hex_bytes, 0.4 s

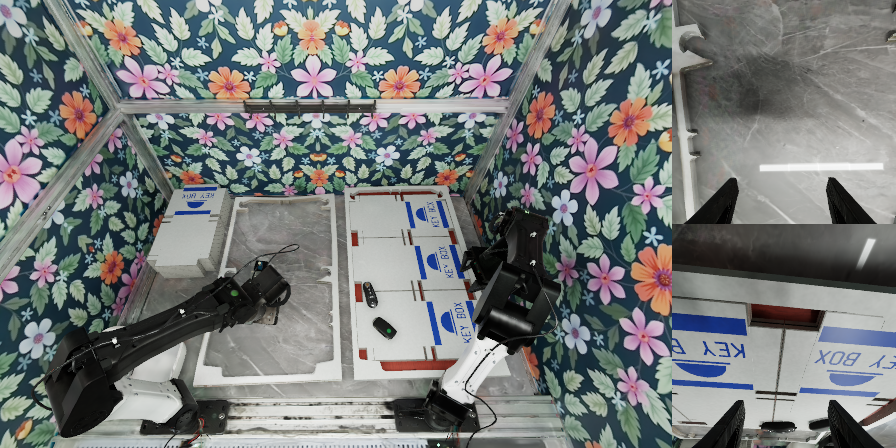R 367 784 419, -29 96 -1, 11 2 -99, 61. L -201 791 337, -6 92 39, 99 10 -7, 65. Camera 916, 0 79 62, 100 0 0

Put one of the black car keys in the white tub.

8008008008008008005AE8B4ACD7E67DC8597C24A2
